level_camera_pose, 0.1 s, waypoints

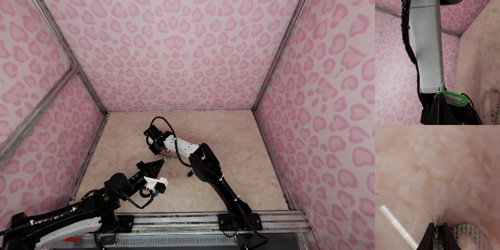R -205 849 516, -36 87 33, 65 -2 76, 12. L -120 621 308, 71 1 70, 21 95 -22, 1. Camera 885, -1 77 64, 100 1 0
R449712379464587533565498576012 L470655327571501570521595478001

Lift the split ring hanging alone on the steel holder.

R452714378466591525559500581011 L470655327571501571520595478000
